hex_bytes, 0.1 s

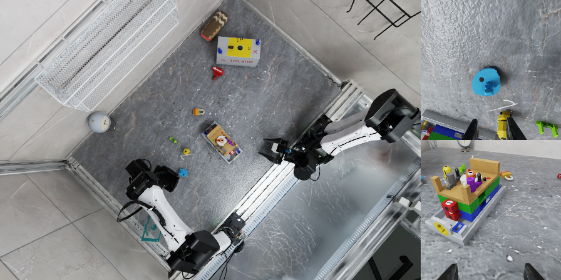R 229 856 34, -89 32 33, 35 0 94, 60. L -153 840 -84, 29 96 8, -85 22 47, 27. Camera 928, 0 100 7, 100 0 0

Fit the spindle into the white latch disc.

8008008008008008006128017FD8178038037F4B95
